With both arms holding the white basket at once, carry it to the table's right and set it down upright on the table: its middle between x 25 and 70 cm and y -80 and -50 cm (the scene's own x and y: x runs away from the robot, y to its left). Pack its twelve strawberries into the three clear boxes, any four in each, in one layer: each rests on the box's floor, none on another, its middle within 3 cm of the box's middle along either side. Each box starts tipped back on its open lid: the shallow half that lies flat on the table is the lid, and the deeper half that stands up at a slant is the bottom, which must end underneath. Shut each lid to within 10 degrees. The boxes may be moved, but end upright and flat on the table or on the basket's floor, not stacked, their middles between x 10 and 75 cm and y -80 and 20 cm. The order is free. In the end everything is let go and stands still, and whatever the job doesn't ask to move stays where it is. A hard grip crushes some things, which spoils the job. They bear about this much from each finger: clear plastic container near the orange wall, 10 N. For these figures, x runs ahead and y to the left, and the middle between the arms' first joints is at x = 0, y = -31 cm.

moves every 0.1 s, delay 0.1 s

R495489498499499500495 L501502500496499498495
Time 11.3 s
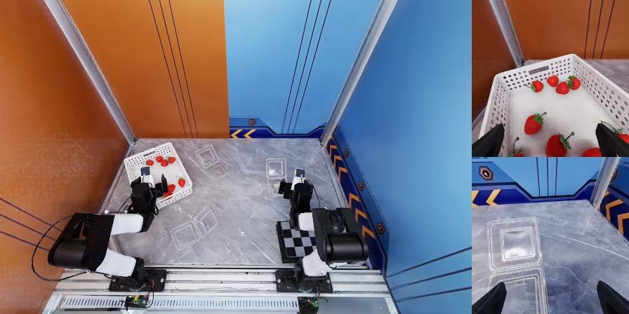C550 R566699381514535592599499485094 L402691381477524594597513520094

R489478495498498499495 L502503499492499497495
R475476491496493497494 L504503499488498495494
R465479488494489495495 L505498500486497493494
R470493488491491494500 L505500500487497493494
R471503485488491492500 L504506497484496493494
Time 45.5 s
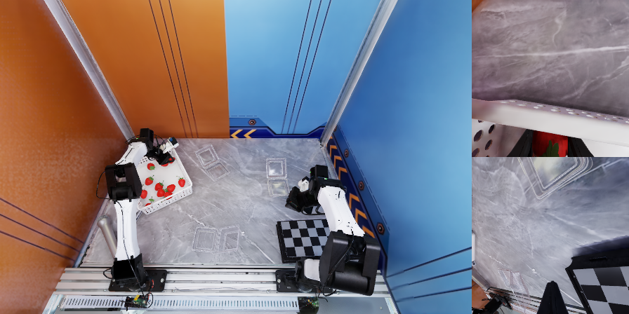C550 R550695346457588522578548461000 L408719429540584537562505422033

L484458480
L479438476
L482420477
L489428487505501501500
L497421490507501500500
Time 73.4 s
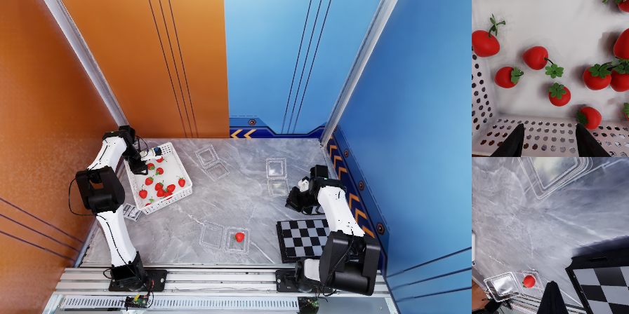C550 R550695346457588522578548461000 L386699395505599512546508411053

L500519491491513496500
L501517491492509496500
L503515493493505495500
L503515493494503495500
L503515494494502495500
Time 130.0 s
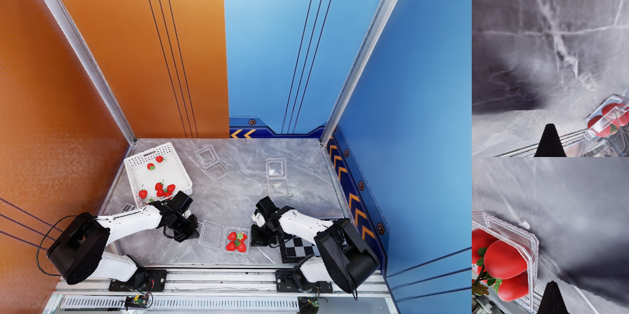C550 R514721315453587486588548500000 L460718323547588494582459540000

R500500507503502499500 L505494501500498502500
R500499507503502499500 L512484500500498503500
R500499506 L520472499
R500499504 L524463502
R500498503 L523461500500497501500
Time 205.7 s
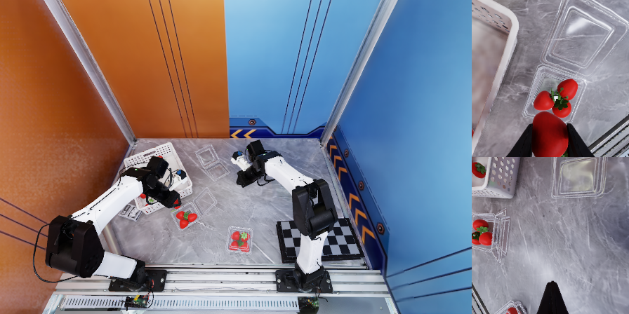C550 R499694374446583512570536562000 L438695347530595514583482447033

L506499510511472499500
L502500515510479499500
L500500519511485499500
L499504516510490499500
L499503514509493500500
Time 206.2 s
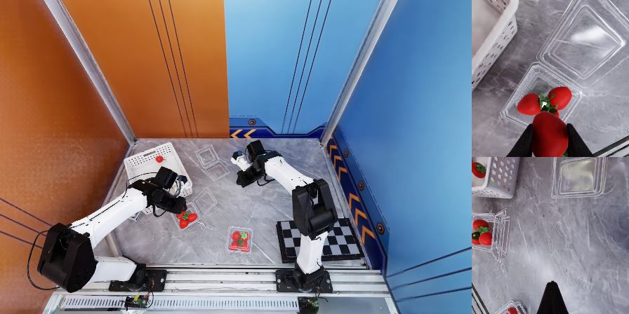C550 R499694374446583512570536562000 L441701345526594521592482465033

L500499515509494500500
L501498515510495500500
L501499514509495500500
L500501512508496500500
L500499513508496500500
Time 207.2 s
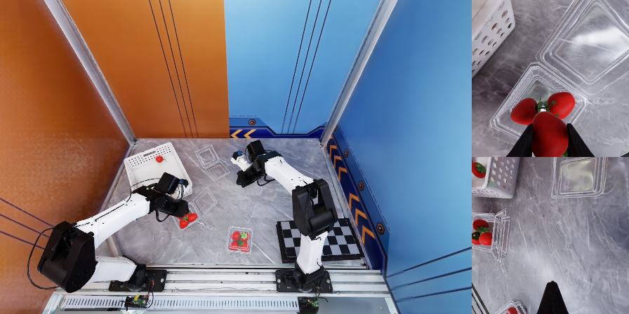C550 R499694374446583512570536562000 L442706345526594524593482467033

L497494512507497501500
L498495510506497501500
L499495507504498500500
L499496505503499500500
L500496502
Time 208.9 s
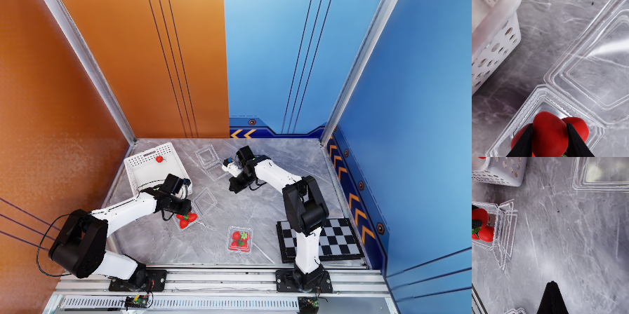C550 R489702369447585503563537568000 L444713352524592530594485469033

R478512500503493500500 L501520504
R485508502503495500500 L500523502
R494501504503498500500 L500517502
R496498506503499501500 L500511502
R497498506 L500506502
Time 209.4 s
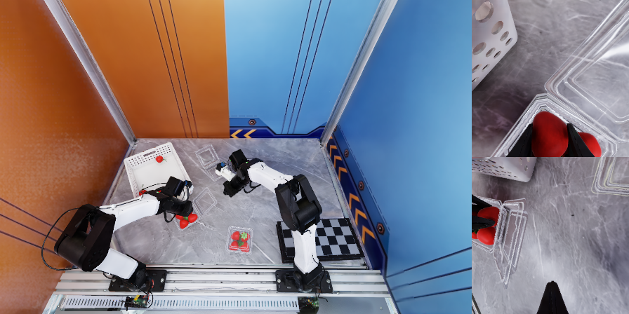C550 R485706367447585501560536572000 L444718353525592530594485469033

R498498506 L499506500
R498499505 L499507499498501500514
R499501503 L499507499498501500506
R500502501 L498506499
R501502500 L499504498
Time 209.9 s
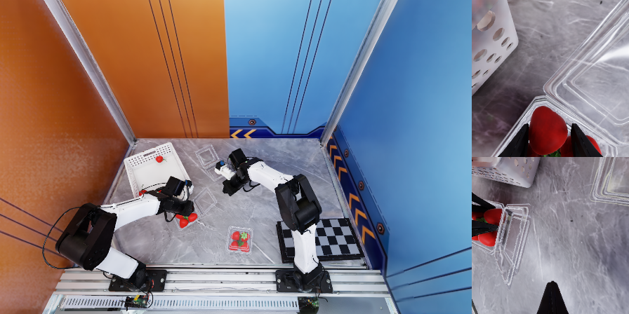C550 R484705369446584502559535573000 L444719354524592531594485469040

L500502498
hold
hold
hold
hold
L500489499
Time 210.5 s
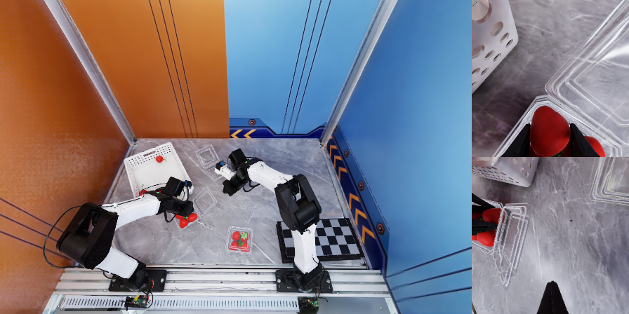C550 R484705369446584503559535573000 L444719353525592530594485468040

L500478499
L500463499
L501449502
L501454503
L496466495502504502495
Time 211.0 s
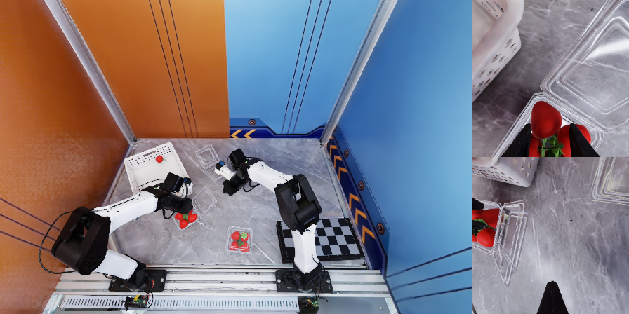C550 R484705369446584503559535573000 L444709355526592531593485468040

L490478486502509506495
L489483485504515509494
L490485488507519510494
L489491489508521511494
L488496488508523512494
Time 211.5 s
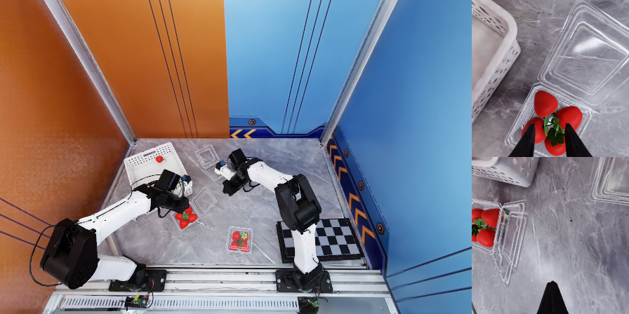C550 R484705369446584503559535573000 L442704351525592531587492452029

L487498487509523513494
L487498488510523512494
L486498489510523512494
L487497491511524512494
L488496493511524512494
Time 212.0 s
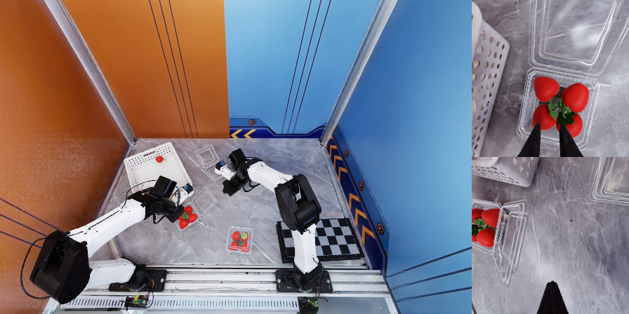C550 R484705369446584503559535573000 L438706345523592531569507428018

L488496492511524512494
L488496493512523512494
L488497493512523512495
L489497493512523511495
L489497494512524511495
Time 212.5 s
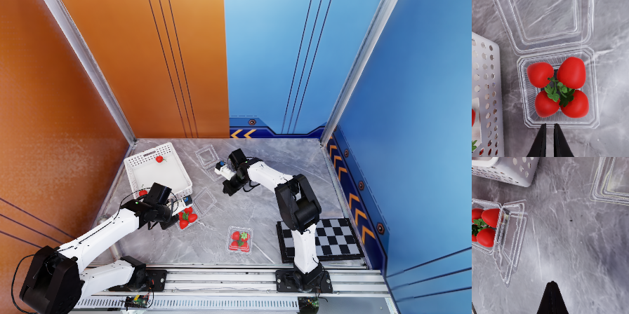C550 R484705369446584503559535573000 L433707340521592534544523413005

L489496494512524511495
L490496494512524511500
L491496494511524511500
L491497493511524511500
L491498492510524511507
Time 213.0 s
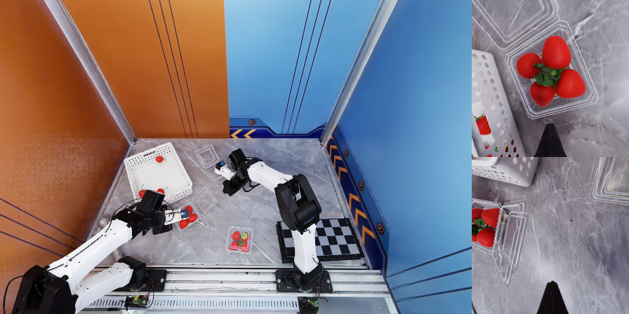C550 R484705369446584502559535573000 L429707337521590539514537408000

L491499490510524511500
L491499489509525511500
L492500488508525510500
L495500490505519507500
L497501489504517507500
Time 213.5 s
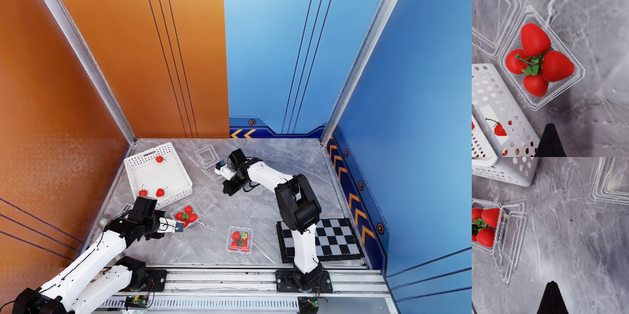C550 R484705369446584502559535573000 L425708334521587544484547413000

L498501489504516506500
L497501489504516506500
L498500491503512504500
L498500491502512504500
L498501490502513504500
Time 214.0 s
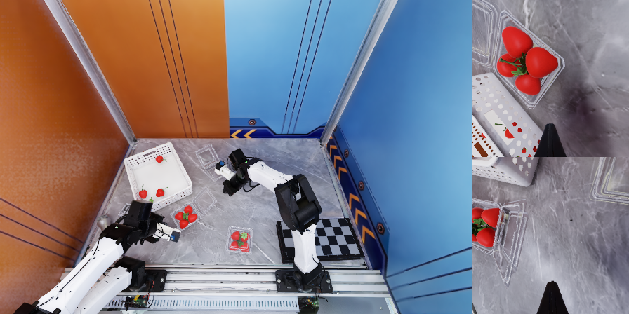C550 R484705369446584502559535573000 L423708332522587545466550420000

L497501489503513504500
L500501491502510503500
L502501493500507501500
L502500495499504500500
L502500495
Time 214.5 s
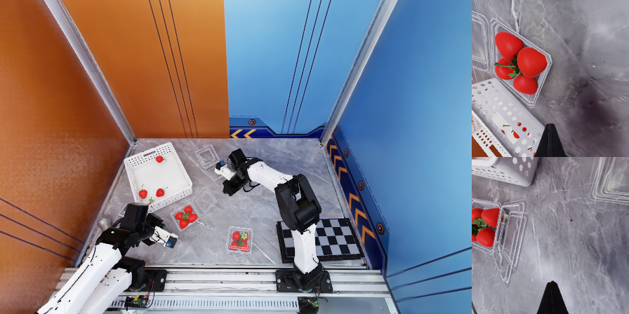C550 R484705369446584502559535573000 L422708331523585547456552426000

L502500495
L502500496
L502499497
L501499498
L501498499
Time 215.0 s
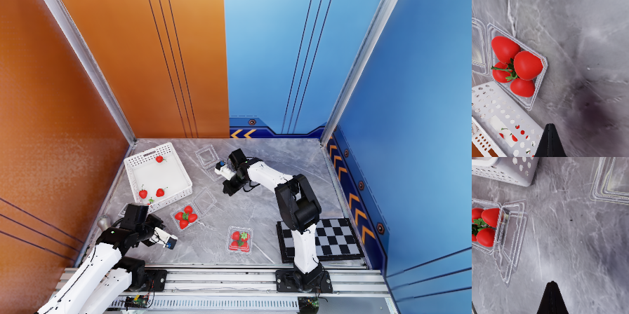C550 R484705369446584502559535573000 L422709330524586545456550426000

L501498500
hold
L500498501
L500498501
L500498501
L500498502
L500499502
L500498501
L500498501
L500498501
L500499501
L500499501
L500499501
L500499501
L501499501
L500499501
R492510501 L503506505
R485520502500498500500 L506513508501498500500
R478530504 L509520511
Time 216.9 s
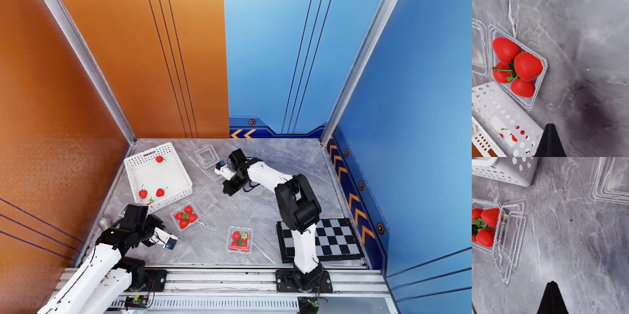C550 R483707369447585502559536573000 L423708331525586545456551426000

R472534504 L508527511500496501500
R471528507502498501500 L506528512500495501500
R471522510504499502500 L505525514502494501500
R479510512505499503500 L502516512504495501500
R486502511505500503500 L499509509504496501500
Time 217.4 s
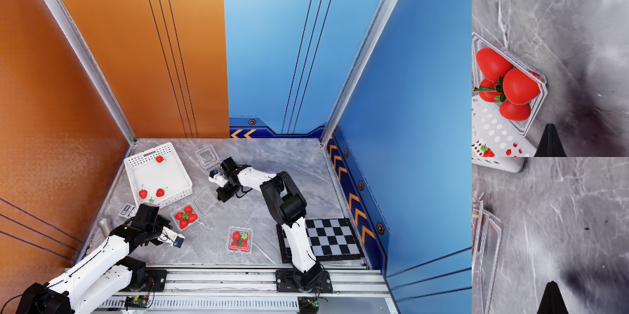C550 R475721368448586497557537573000 L427718333524588542458548423000

R492496509504500503500 L497504506504497501500
R493495508504500502500 L496504503503498502500
R488485503503500502500 L496506500501498503500
R482475498503500502500 L495507499500498503500
R478465491 L496507498
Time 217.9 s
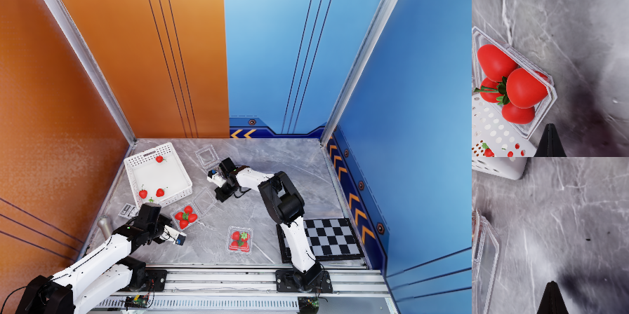C550 R473719369447585500557536574000 L427718335523586545460551424000

R478460485 L497505498
R479454483 L498503499
R480449485
R478450484502502502500
R477455481
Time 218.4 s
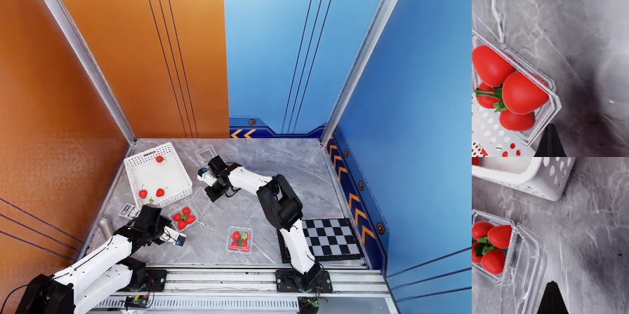C550 R463708363447585499556535575000 L426719335521587545460550423000

R474464477
R471470475
R469478474
R467483474
R468496477
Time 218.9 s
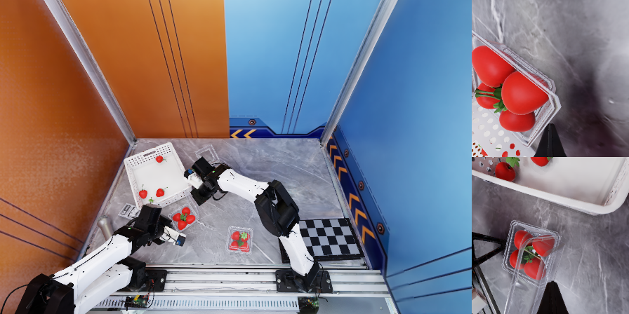C550 R450700353447585499555535576000 L426719335521587545460550423000

R469507479
R473520485 L494495494
R475528490 L487491488
R482526496501503501500 L487478481
R487522499 L490471475498502500500
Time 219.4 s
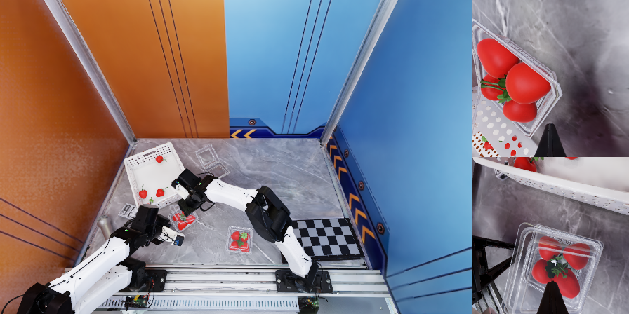C550 R440706344447585499556535575000 L423715334520584549462553425000

R492516501 L496475476495504500500
R493516501 L497470480495503500500
R493519499 L498468481493502501500
R495519498 L499472484494502501500
R496515498 L500482488496502500500
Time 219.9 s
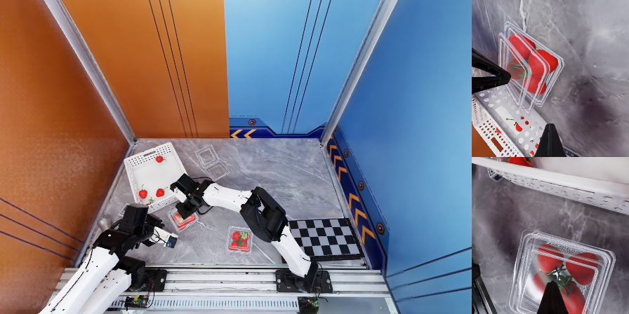C550 R438710345446584501556536575000 L422701330521584550460554426000

R499512499 L499496489496501500500
R500513498 L500500491496501500500
R501513498 L501498494
R502514498 L501497496
R502512497 L501496497
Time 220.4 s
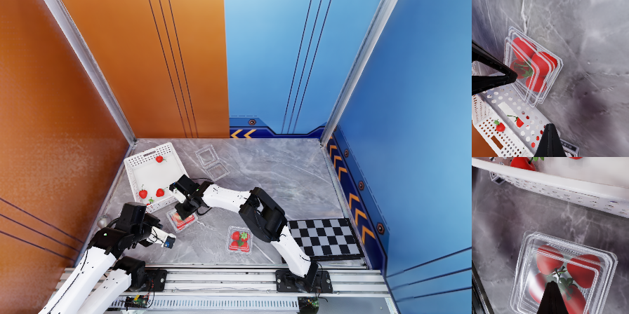C550 R436711345444583501556536575000 L422702328520586546460551424000

R503498497 L502496498
R503484498 L502496499
R502477499 L501497500
R502471499 L501498500
R500466500
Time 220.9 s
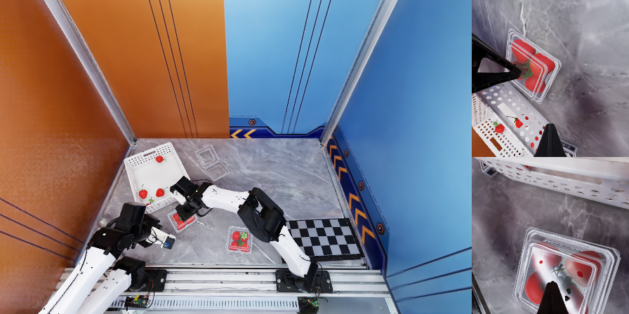C550 R438712344448586500558534574000 L422701327521586546460550424000

R498462501
R497461502502500503500
R497461502502500504500
R497461502502500505500
R497462501502500505500
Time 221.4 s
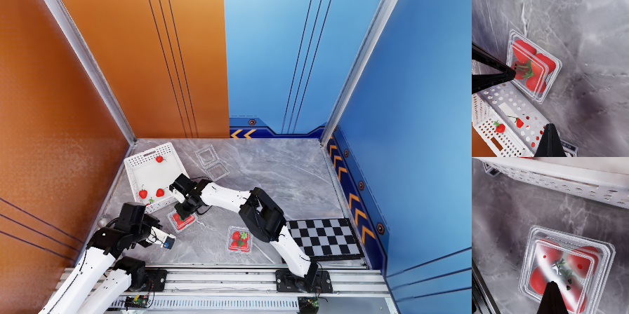C550 R439709344450587499558534574000 L422700327522586546460551424000

R497459502502499505500
R495457502503499506500
R495459503503499506500
R497464502503500506500
R497465501503500506500
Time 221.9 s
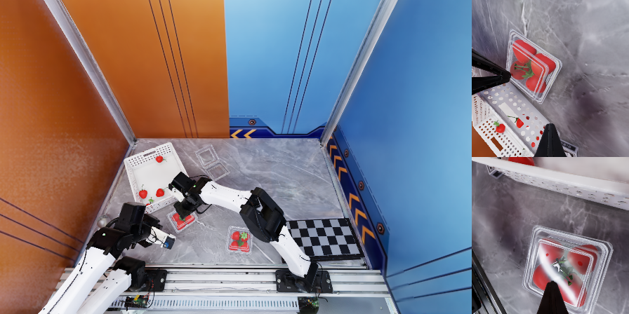C550 R439707344451587499559534573000 L422700327522586546460551424000

R496465502503499506500
R496465502503499506500
R496465502503499506500
R496467502503500506500
R497474502502500505500
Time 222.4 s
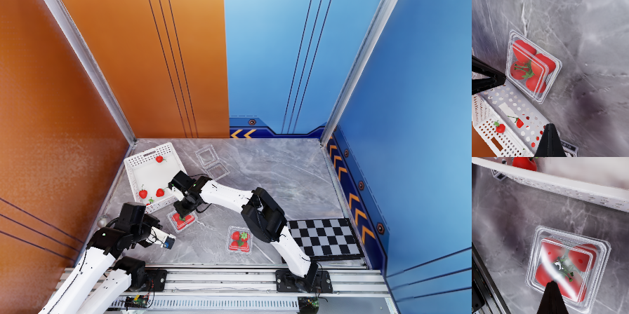C550 R438702344449586500558534574000 L422700327522586546460551424000

R498487501501500503500
hold
R501508499
R501508499
R501508499
R501508499
R501508499
R501508499
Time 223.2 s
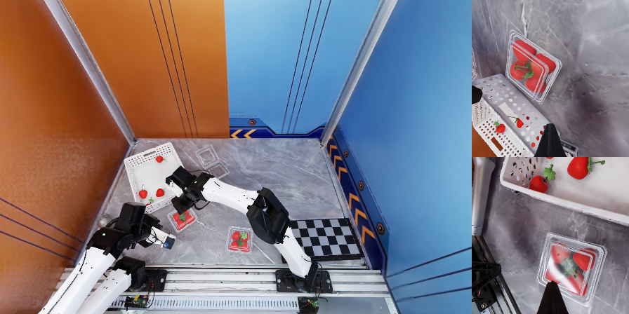C550 R437697344445584502556535575000 L422700327522586546460551424000

R501508500
R501508500
R501507500
R501507500
R500506500
R500504500
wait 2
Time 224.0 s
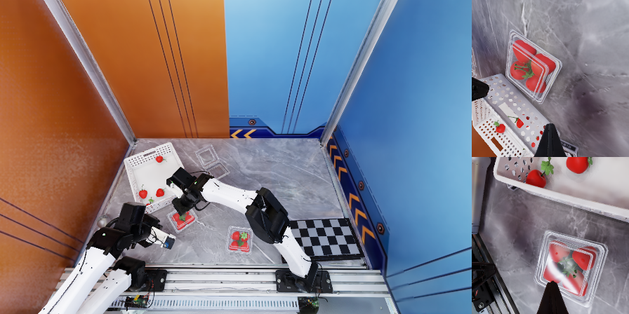C550 R438699344447585501557535574000 L422700327522586546460551424000

hold
R499498501
R502491507502502500540
R505483513503505500540
R511483525506512498540
R516482536509518498520
R521483547511524497512
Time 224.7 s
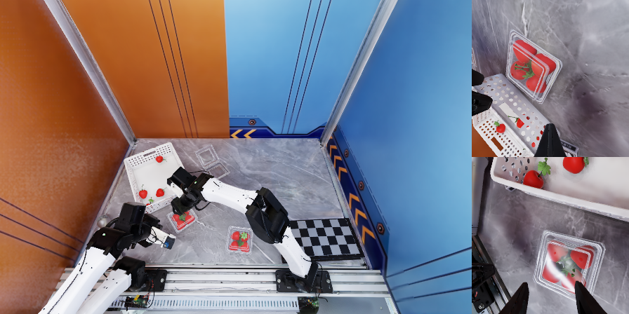C550 R439698346449586505562533572058 L422700327522586546460551424000

R524482552513526497500
R518481540512520499500
R517480541513520499500 L497491506500499500540
R518480543513522499500 L495482512499498500540
R515480536511518500500 L496483511499498500535
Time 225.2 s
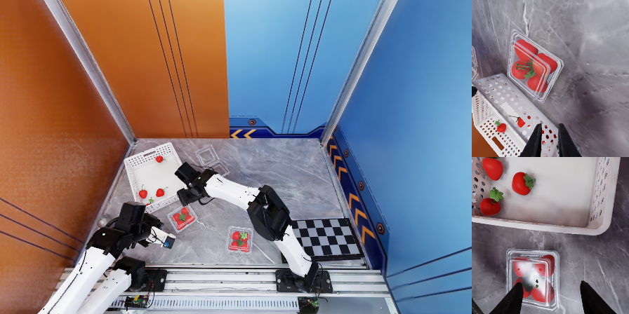C550 R446699360458587525579522557060 L422698329521585548461552424039

R518480542513520500500 L495491513493493499515
R519480546514522500500 L494499513489488499507
R514480538512518500500 L494501510489489499500
R516481543513520500500 L491502516489485499500
R518484547514522499500 L487503521489482499500
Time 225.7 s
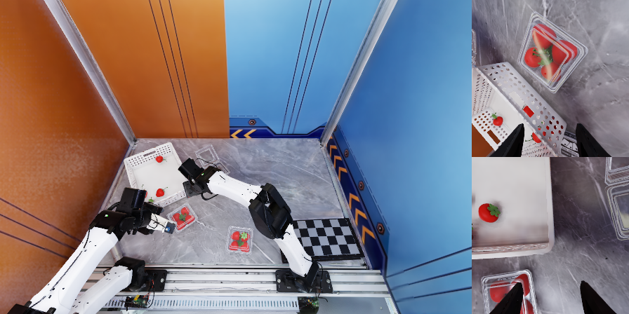C550 R452696371466585541589515542060 L420695335517590541469544416053

R516489538511518498500 L488500518492485499500
R519490542512520497500 L488502522490483499500
R522489545513523497500 L487502523490481499500
R518487537511519498500 L489500519492484499500
R523488539511521497500 L487502519490483499500
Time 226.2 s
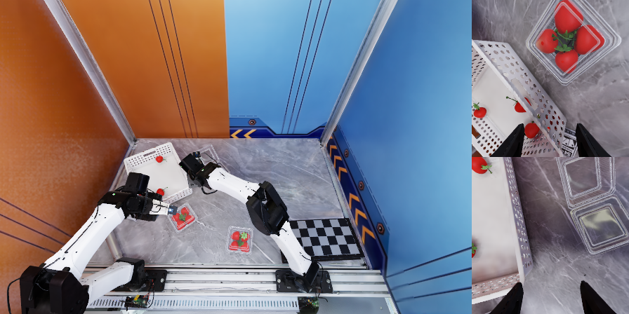C550 R456696384479580556597509523060 L417694346510594534488535407053

R526489542512523496500 L485503520488481499500
R522489534510519496500 L488503517490485500500
R526491536510521495500 L487504517488483500500
R530492538511523494500 L486505516486481500500
R530497543512524495500 L483503524485478499500
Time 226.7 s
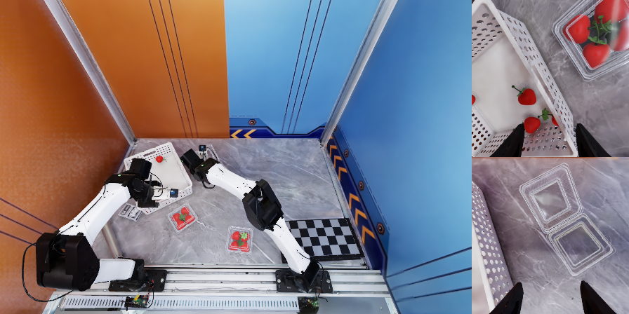C550 R461695396493575566600506504060 L414693357506596527506526404053

R534507544511523494500 L482506523484477499500
R530507532508518494500 L486506509486482500500
R525514525506512495500 L488506505486484500500
R520518521505508496500 L488507503485484500500
R516521521505505498500 L487507506484483499500
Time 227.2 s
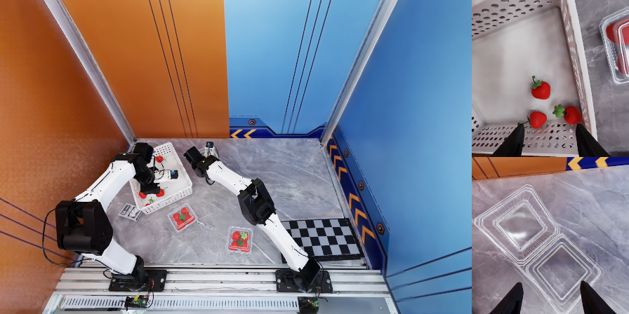C550 R468702407508570571599502487060 L410692369502598518528516405053

R513517518505505498500 L486512508483481499500
R511511513504504497500 L487515506482479499500
R507499510504503498500 L490514499484484499500
R506493507505502498500 L492518493487489500500
R506492507505502498500 L493520488489493500500
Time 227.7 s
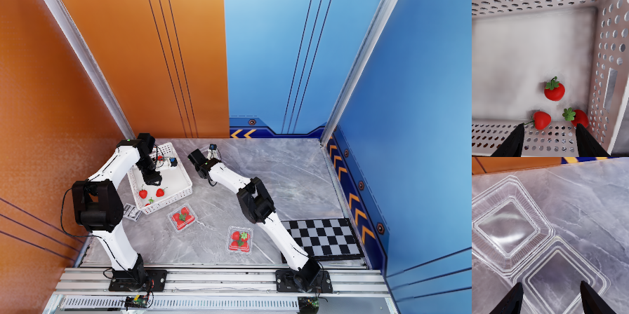C550 R470709410509570571599503485060 L407695377501600508546506411053

R507492506504502498500 L494521490491495500500
R506491505503502498500 L494523492491496500500
R505491504503502498500 L494523492492497500500
R504492503 L494522493493498500500
R502493502 L494521493493498500500
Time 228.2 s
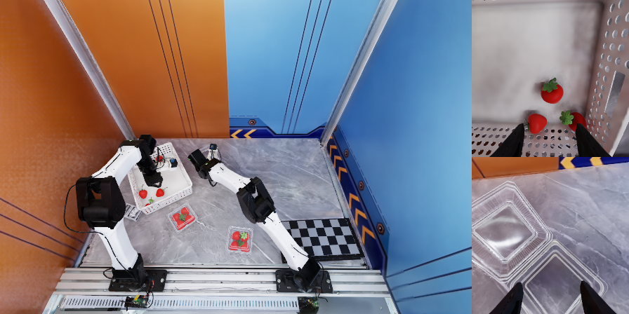C550 R472708411512568573599500484060 L406698377501600505549504413053

R500494502 L495522492493498500500
R499495501 L495523491492498500500
R499496500 L496520490493498500500
R500498499 L495517490493499500500
R500499499 L496515489493499500500
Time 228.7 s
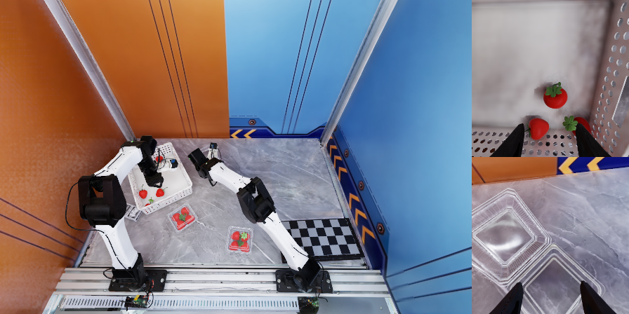C550 R472707412512567573599500483060 L406701378501600505549504413053

L496514488493499500500
L496514488493499500500
L496514488493499500500
L496513489493499500500
L498508492495499500500
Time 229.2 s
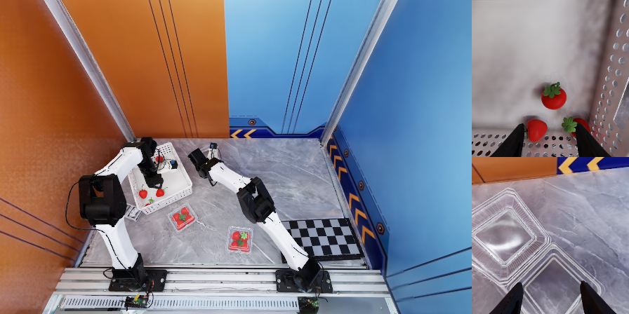C550 R472707412512567573599500483060 L405703377501600502550501414053

L499503495
L500500496
L500499497
L500499497
hold
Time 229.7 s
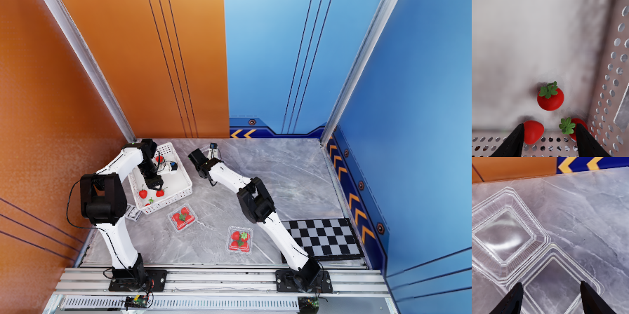C550 R472707412512567573599500483060 L405704376502600499550499414053

hold
hold
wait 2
R501511504 L499510501
R503523508 L499520501
R504532510 L498527503
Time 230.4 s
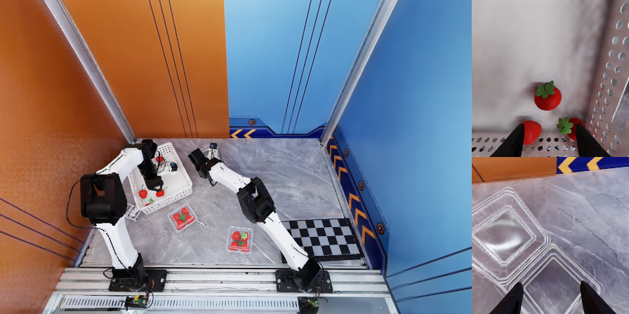C550 R472707413512566574599501483060 L405707374502600497551497414053

R505540509499500500500 L498529508
R502545507 L498526511503500501500
R499549504 L499523511504501501500
R498547501497499498500 L499519511504501501500
R499541498496499498500 L500518510504501500500
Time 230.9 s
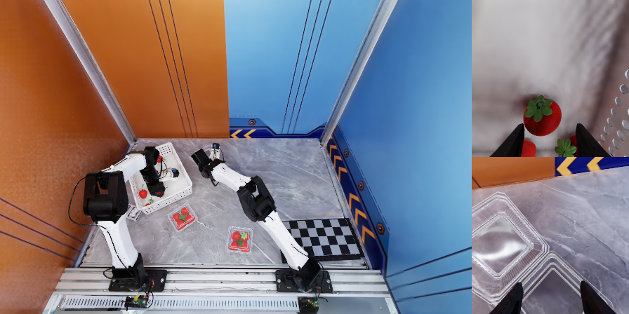C550 R473713416512565575598503482060 L405716374501600496551496414053

R500533498496499498500 L500513510503501500500
R500528498497499498500 L500509508
R500528498497499498500 L500504508
R500528498497499498500 L500503507
R505527494494495498521 L500503506502501500495
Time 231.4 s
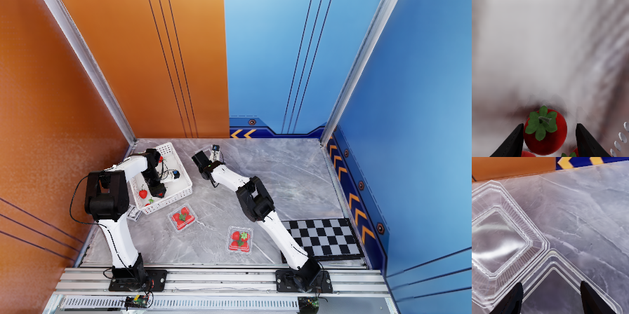C550 R473716416512566575598503482060 L405719375501600497551497414053

R510521490492491498521 L500503506502501500495
R517509488491486499511 L500502505502501500494
R521497486489482500500 L500501503501501500494
R524499483486479500507 L500500502501500500494
R521499482485477500507 L501500500500500500494
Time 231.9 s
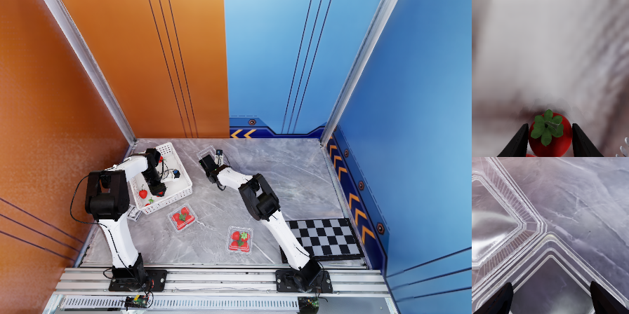C550 R480722412503573568600500496083 L404719376501600499551499414042

R518499480485475498500 L500500500500500500494
R515500477484474497500 L500500499500500500494
R515500475484474496500 L500485499500500500494
R516500473484474495500 L500470499500500500494
R512499475487480496500 L500471499500500500494
